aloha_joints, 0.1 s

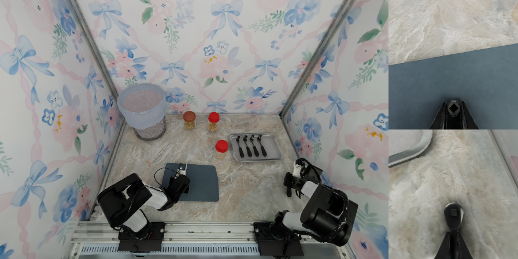R joints -37 77 23 -3 -11 -15, 244 -452 22, 53 -18 -83, -32 -95 0, 10. L joints -48 88 14 31 -27 -21, 254 130 18, 76 -19 -62, -25 -97 0, 15. Camera -117 74 901, 63 0 -78, 0 -100 1
[-0.836, 1.537, 0.246, 0.549, -0.466, -0.373, 0.16, -0.651, 1.337, 0.396, -0.049, -0.183, -0.263, 0.10]

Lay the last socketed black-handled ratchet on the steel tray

[-0.836, 1.517, 0.251, 0.525, -0.466, -0.373, 0.00, -0.651, 1.338, 0.396, -0.049, -0.183, -0.263, 0.00]
